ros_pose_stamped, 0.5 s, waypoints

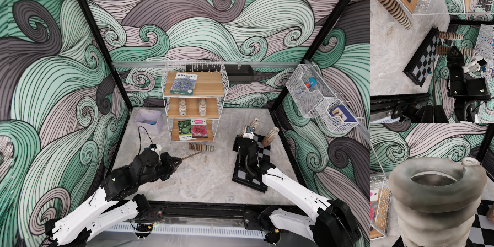R 356 -195 215, 92 -16 -35, -17 -99 -1, 47. L 162 120 301, 57 -66 -49, 33 -36 87, 3. Camera -101 60 897, 61 7 -79, 8 -100 -2
right_pose: {position: {x: 0.3558, y: -0.1950, z: 0.2146}, orientation: {x: 0.820, y: -0.074, z: 0.566, w: 0.044}}
right_gripper: {position: 0.0473}
left_pose: {position: {x: 0.1615, y: 0.1195, z: 0.3005}, orientation: {x: 0.806, y: 0.307, z: 0.176, w: 0.475}}
left_gripper: {position: 0.0028}

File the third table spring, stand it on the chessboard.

right_pose: {position: {x: 0.3691, y: -0.2340, z: 0.1946}, orientation: {x: 0.785, y: -0.174, z: 0.581, w: 0.128}}
right_gripper: {position: 0.0217}
left_pose: {position: {x: 0.1479, y: 0.1384, z: 0.2625}, orientation: {x: 0.845, y: 0.326, z: 0.149, w: 0.396}}
left_gripper: {position: 0.0000}
